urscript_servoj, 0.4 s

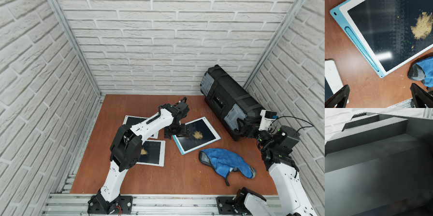R joints -26 55 34 4 -33 2, 332 -365 236, 96 13 -26, 9 -98 -19, 93. L joints -42 124 109 -66 12 -39, 311 -32 93, -4 -26 -96, -7 -96 27, 91. Camera -53 65 800, 64 0 -77, 1 -100 1
servoj([-0.4541, 0.9628, 0.5938, 0.0656, -0.5770, 0.0293]) # right
rq_move(0) # right
servoj([-0.7340, 2.1636, 1.8960, -1.1495, 0.2159, -0.6849]) # left
rq_move(6) # left

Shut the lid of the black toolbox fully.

servoj([-0.6506, 1.2182, 0.6259, 0.3928, -0.7710, 0.5461]) # right
rq_move(4) # left
